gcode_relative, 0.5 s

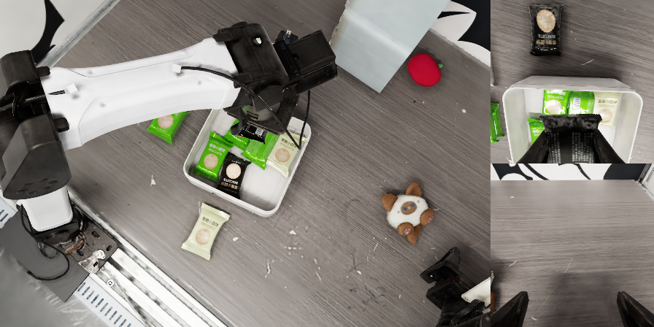R 378 -308 52, 87 -5 -49, -5 -100 2, 85. L 361 140 109, 18 7 -98, 26 -96 -2, 37. Camera 145 5 763, 19 15 -97, 62 -79 0

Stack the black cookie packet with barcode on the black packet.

T2 G91 G1 X51.1 Y35.8 Z-0.7 A-0.1 B0.1 C-0.2 S35.1
